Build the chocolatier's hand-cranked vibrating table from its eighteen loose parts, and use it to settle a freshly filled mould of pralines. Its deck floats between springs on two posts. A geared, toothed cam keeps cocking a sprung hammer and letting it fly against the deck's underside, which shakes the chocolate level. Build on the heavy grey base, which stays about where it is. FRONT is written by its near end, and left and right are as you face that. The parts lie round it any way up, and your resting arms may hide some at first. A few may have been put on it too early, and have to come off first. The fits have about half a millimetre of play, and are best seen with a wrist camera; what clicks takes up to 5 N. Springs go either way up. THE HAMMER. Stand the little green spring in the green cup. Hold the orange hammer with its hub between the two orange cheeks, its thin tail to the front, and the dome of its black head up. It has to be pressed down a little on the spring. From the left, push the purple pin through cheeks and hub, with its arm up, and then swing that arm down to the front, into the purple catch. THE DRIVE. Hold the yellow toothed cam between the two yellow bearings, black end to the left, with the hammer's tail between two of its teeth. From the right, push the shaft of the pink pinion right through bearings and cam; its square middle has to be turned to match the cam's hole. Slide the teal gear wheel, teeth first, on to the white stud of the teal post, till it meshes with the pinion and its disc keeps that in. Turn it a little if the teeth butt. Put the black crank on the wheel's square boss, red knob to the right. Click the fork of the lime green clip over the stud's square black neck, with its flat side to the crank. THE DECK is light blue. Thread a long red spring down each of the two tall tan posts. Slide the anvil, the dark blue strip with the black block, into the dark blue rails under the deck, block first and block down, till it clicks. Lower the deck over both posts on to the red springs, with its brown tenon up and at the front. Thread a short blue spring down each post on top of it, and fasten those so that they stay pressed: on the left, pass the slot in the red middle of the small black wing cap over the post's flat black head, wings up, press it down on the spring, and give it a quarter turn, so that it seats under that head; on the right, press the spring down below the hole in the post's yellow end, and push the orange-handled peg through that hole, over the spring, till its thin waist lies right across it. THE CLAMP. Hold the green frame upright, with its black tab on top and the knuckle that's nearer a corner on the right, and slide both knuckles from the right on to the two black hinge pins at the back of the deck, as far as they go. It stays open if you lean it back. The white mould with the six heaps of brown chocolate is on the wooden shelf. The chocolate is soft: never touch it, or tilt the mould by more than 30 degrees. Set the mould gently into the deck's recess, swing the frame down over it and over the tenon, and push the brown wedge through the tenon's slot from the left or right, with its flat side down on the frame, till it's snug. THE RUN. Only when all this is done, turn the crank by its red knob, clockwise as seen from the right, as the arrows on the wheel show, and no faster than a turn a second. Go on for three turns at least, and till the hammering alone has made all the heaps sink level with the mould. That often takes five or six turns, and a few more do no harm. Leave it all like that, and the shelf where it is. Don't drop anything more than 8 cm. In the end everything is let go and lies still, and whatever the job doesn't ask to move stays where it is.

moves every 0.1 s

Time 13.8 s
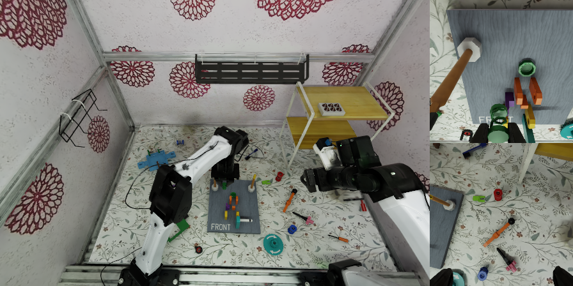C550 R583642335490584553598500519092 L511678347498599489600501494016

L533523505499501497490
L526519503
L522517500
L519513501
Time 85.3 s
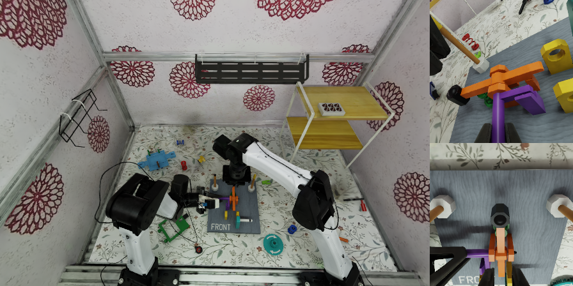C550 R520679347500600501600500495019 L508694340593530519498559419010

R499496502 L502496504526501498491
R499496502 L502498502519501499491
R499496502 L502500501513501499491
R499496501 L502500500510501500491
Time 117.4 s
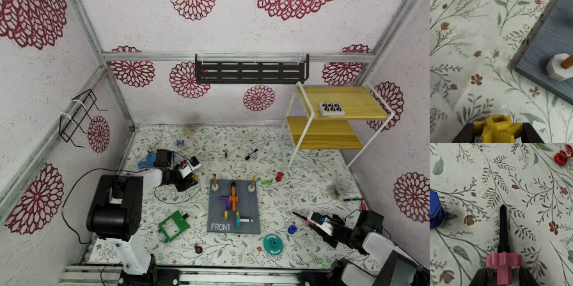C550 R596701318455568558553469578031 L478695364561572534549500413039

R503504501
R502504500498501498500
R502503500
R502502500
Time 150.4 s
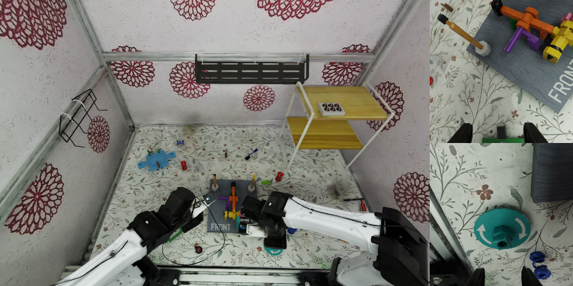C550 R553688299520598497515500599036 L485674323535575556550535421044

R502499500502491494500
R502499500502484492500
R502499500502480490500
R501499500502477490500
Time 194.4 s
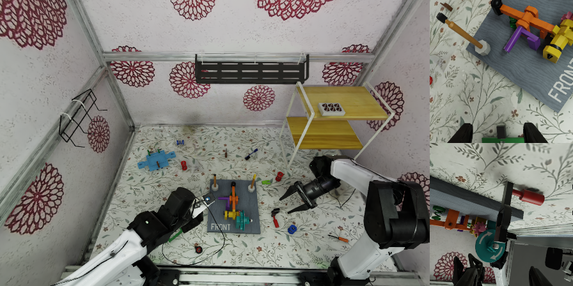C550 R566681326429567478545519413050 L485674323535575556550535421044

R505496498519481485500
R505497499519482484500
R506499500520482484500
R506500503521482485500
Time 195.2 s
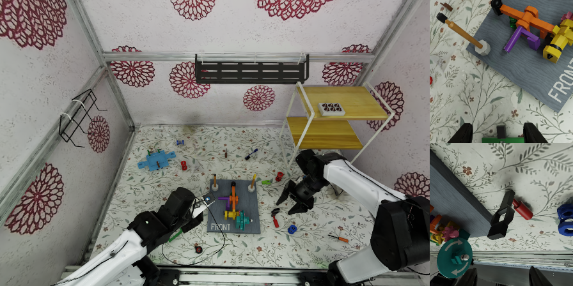C550 R564680324456588481578527444050 L485674323535575556550535421044

R506501510524483485500
R507501510523483485500
R507503510523484486500
R506505510523484486500
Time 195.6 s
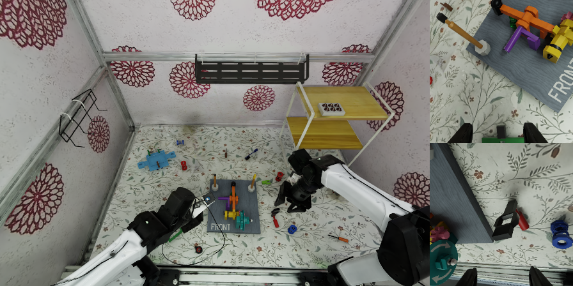C550 R563679324468594489589526462050 L485674323535575556550535421044

R506507510523484486500
R505507512524483486500
R505507514525484486500
R504507515525484486500
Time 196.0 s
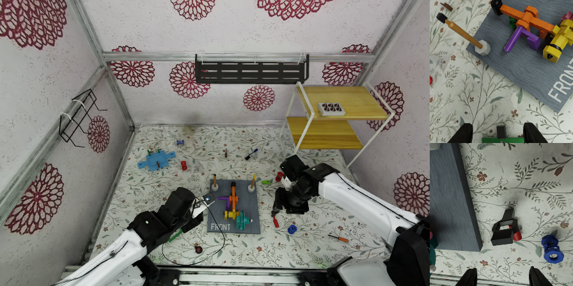C550 R561682323481598501597519486050 L485674323535575556550535421044

R503507515525484486500
R503506515525484487500
R503505515523486489500
R503503515522488490500
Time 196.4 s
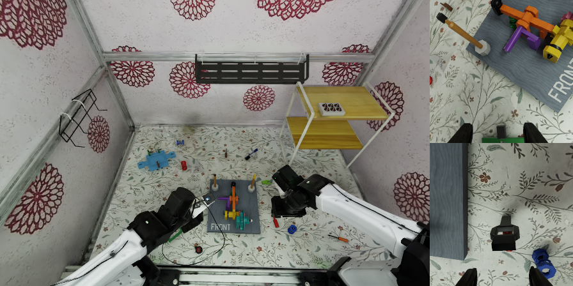C550 R561685322491599513599508507050 L485674323535575556550535421044

R503500516518492493500
R503500513515494495500
R503499511512495496500
R502499509510497497500
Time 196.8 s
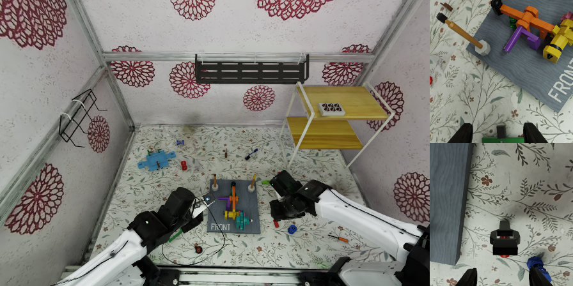C550 R561686321494598519599503516050 L485674323535575556550535421044

R502498510509498498500
R503497511509500499500
R504498511508501499500
R503497510508501499500
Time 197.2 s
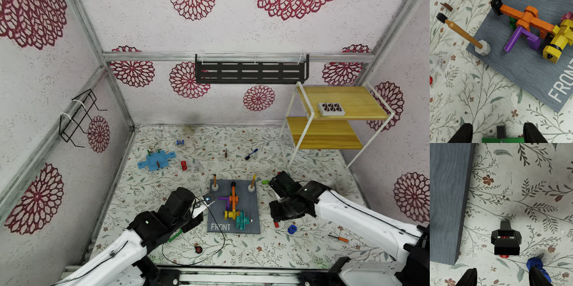C550 R561686322495598520599502517050 L485674323535575556550535421044

R503497511508501499500
R502497509507501500500
R501498507505500500500
R501499504
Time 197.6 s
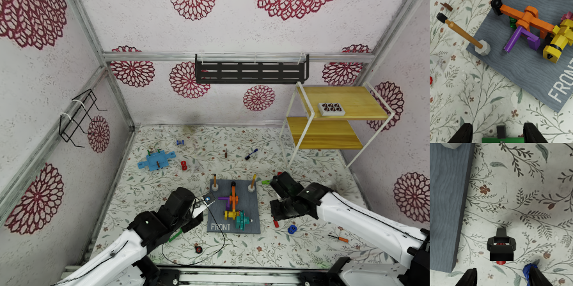C550 R561686324495597526599500517050 L485674323535575556550535421044

R500499502
hold
hold
hold
R498505502500501501500
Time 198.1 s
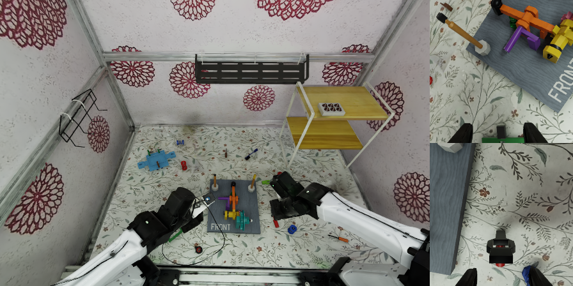C550 R561686324495596527599500517050 L485674323535575556550535421044

R496509505501502502500
R496515507
R496518507
R497516506
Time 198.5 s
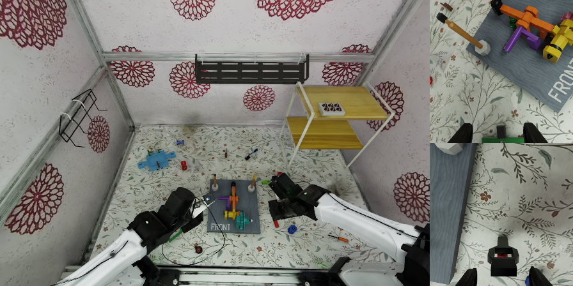C550 R560689325495596528599501517050 L485674323535575556550535421044

R498514505
R498512505499502500500
R499513504
R499514503
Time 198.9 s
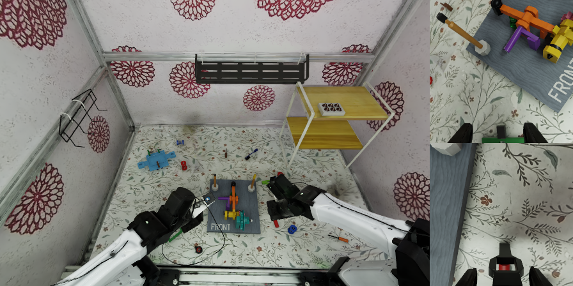C550 R560692326494596528599501517050 L485674323535575556550535421044

R501513501
R502513500497502499500
R503511500497502499500
R502509500498502499500
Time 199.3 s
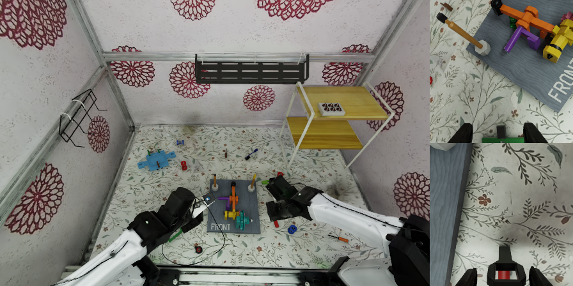C550 R560694326495596527599500517050 L485674323535575556550535421044

R502506500
R502505500
R502504500
R502505500
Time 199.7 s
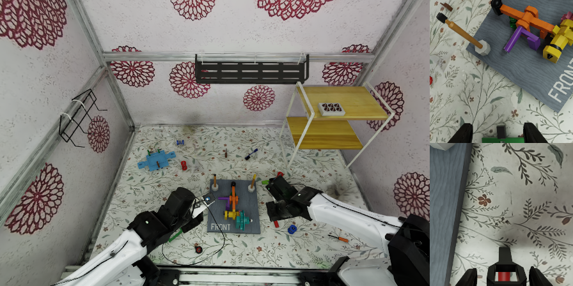C550 R560695326495596527599500517050 L485674323535575556550535421044

R502504500
R502504500
R501502500
hold
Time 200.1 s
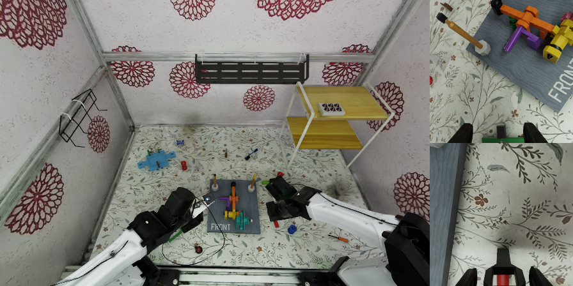C550 R560696326496596526599500515050 L485674323535575556550535421044

hold
hold
R500500500499500500460
R500500500499500500460
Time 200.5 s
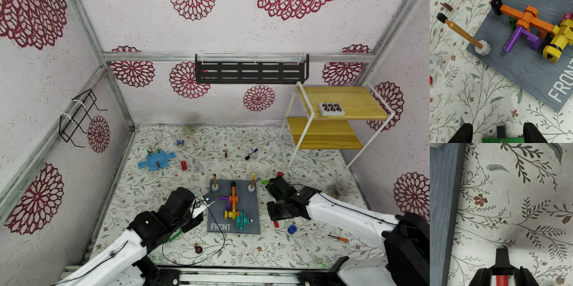C550 R560696326496596526599500515032 L485674323535575556550535421043

R500499500500499500470
R500499500500499500469
R500499500500499500469
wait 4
R502494498499499499490
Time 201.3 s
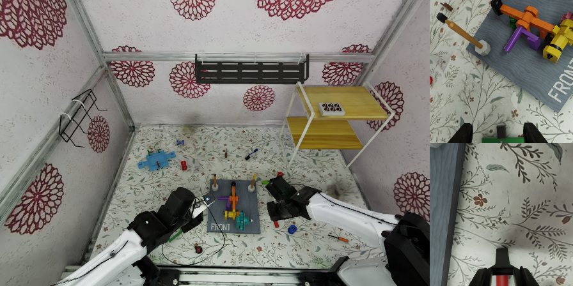C550 R560696327496596526599500515032 L485674323535575556550535421043

R504488495498499498490
R502480497501497497490
R498473499504495496490
R494470503510491495490
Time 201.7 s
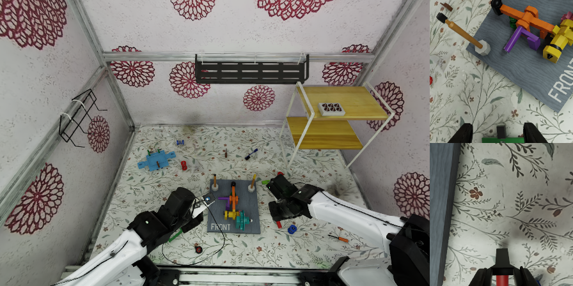C550 R562692325499597525598497517032 L485674323535575556550535421043

R492472504513487494490
R491476502515484492490
R490478502516482491490
R490479501517481490490
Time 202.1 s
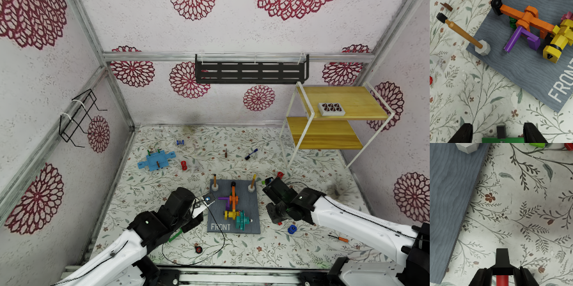C550 R558687325501593536594487532032 L485674323535575556550535421043

R491480501517481489490
R492483501518481489490
R492486501518481489490
R492488500518481490490
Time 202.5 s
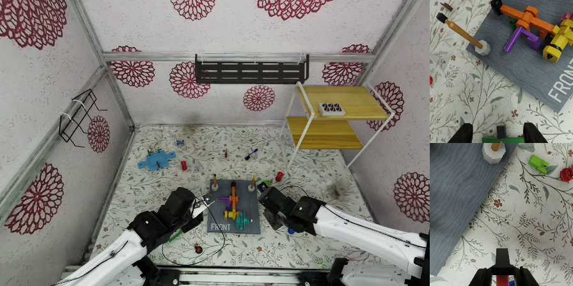C550 R556684323502588548583472548032 L485674323535575556550535421043

R490488501518481491490
R489489502518482491490
R488489502518482491490
R488490502519481492490
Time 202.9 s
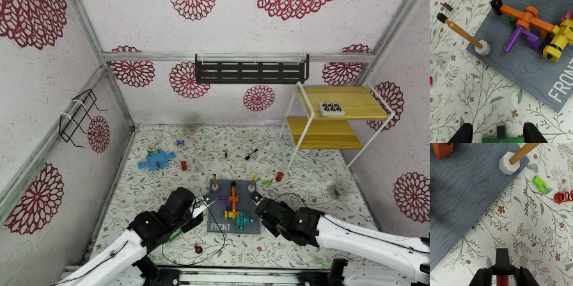C550 R553683322501581559568456559032 L485674323535575556550535421043

R488489501519481492490
R488488501519481493490
R485487501519481493490
R485487501519481493490
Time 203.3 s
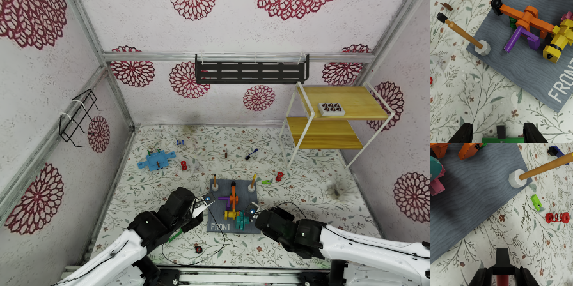C550 R551683320495572569549442565032 L485674323535575556550535421043

R484488501519481494490
R484489500519482494490
R483490500519482495490
R482491499519481495490
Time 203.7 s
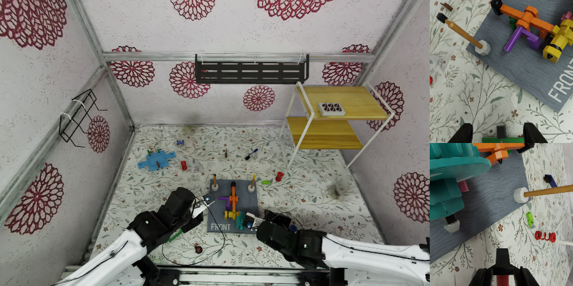C550 R548684319488564576528429564032 L485674323535575556550535421043

R483492499518481495490
R482492498518480496490
R481492498518480496490
R481492497518481496490
